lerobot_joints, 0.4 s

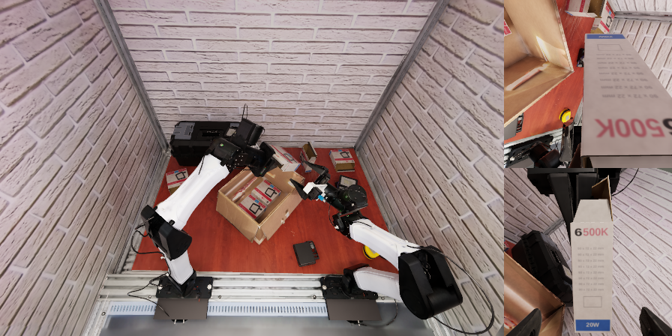R joints 17 69 29 56 -36 -44, 315 -111 320, 58 78 22, 38 -50 78, 79. L joints -37 100 113 -55 22 -78, 332 -24 348, 31 -72 -62, 36 -51 78, 3. Camera -128 71 893, 63 -1 -78, 0 -100 2
{"right_j1.pos": 16.9, "right_j2.pos": 69.2, "right_j3.pos": 28.9, "right_j4.pos": 56.4, "right_j5.pos": -36.4, "right_j6.pos": -43.8, "right_grip.pos": 85, "left_j1.pos": -36.8, "left_j2.pos": 99.8, "left_j3.pos": 112.6, "left_j4.pos": -54.6, "left_j5.pos": 22.5, "left_j6.pos": -78.1, "left_grip.pos": 3}

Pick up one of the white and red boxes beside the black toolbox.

{"right_j1.pos": 17.6, "right_j2.pos": 72.1, "right_j3.pos": 30.4, "right_j4.pos": 59.1, "right_j5.pos": -36.9, "right_j6.pos": -43.6, "right_grip.pos": 85, "left_j1.pos": -36.8, "left_j2.pos": 99.8, "left_j3.pos": 112.6, "left_j4.pos": -54.6, "left_j5.pos": 22.5, "left_j6.pos": -78.1, "left_grip.pos": 1}
